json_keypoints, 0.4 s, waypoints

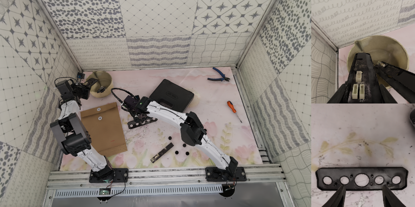R 312 136 57, 28 8 -96, 30 -95 1, 55. L 469 468 163, 87 -7 -49, -21 -95 -23, 49. Camera -139 38 977, 51 2 -86, -1 -100 -2
{"right": {"points": [278.3, 126.0, 171.7, 300.8, 171.4, 56.6, 323.6, 99.7, 57.4]}, "left": {"points": [365.4, 475.7, 222.0, 462.3, 434.8, 154.7, 476.6, 500.5, 170.7]}}

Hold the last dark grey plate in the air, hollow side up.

{"right": {"points": [278.2, 126.8, 169.7, 300.9, 172.1, 54.4, 323.5, 99.1, 55.6]}, "left": {"points": [348.4, 492.7, 173.8, 460.8, 455.9, 143.9, 468.2, 499.5, 151.5]}}
